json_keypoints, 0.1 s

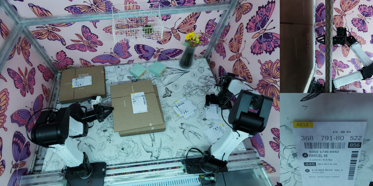R 316 -433 42, -1 1 -100, -23 -97 0, 94. L 289 171 127, 31 -95 -4, 3 -3 100, 6. Camera -82 12 876, 53 0 -85, -4 -100 -3
{"right": {"points": [317.2, -434.0, 161.7, 328.7, -377.8, 41.9, 302.7, -488.7, 41.5]}, "left": {"points": [251.9, 285.5, 131.8, 289.2, 171.1, 140.3, 288.5, 171.9, 114.0]}}

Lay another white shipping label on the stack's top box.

{"right": {"points": [317.2, -436.5, 146.6, 329.1, -379.3, 27.2, 302.6, -490.7, 26.1]}, "left": {"points": [251.9, 285.5, 131.8, 289.1, 171.2, 137.1, 288.5, 171.8, 117.2]}}
